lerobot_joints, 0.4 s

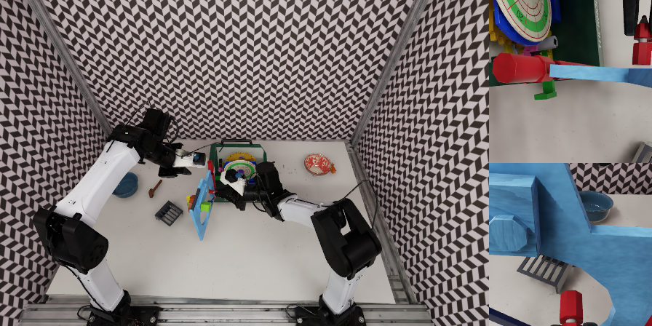R joints 29 102 55 26 -49 -21, 340 32 173, 17 95 -25, 99 -15 7, 12. L joints -17 103 107 -69 19 78, 383 128 245, 28 -43 -86, -93 9 -35, 20. Camera -109 -52 870, 64 0 -77, 0 -100 0
{"right_j1.pos": 29.2, "right_j2.pos": 102.4, "right_j3.pos": 55.4, "right_j4.pos": 26.2, "right_j5.pos": -48.6, "right_j6.pos": -20.9, "right_grip.pos": 13, "left_j1.pos": -17.4, "left_j2.pos": 102.6, "left_j3.pos": 107.4, "left_j4.pos": -69.4, "left_j5.pos": 19.1, "left_j6.pos": 78.0, "left_grip.pos": 21}

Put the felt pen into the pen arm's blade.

{"right_j1.pos": 29.2, "right_j2.pos": 102.0, "right_j3.pos": 54.2, "right_j4.pos": 26.1, "right_j5.pos": -48.3, "right_j6.pos": -20.8, "right_grip.pos": 0, "left_j1.pos": -17.4, "left_j2.pos": 102.6, "left_j3.pos": 107.4, "left_j4.pos": -69.4, "left_j5.pos": 19.1, "left_j6.pos": 78.0, "left_grip.pos": 22}
